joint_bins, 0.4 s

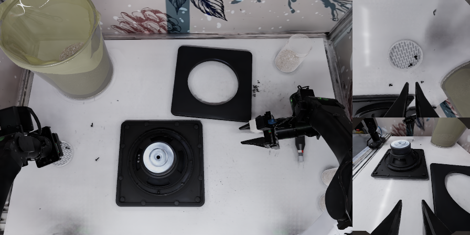R joints -6 118 77 -67 -60 -109, 335 -193 98, -5 88 -48, 100 6 0, 41. L joints 17 91 58 -44 7 -95, 307 376 74, 23 -4 -97, 91 36 20, 15. Camera 147 2 848, 31 1 -95, 0 -100 -1

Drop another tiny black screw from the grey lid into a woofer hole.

128 128 128 128 128 128 109 143 150 150 118 138 116 38
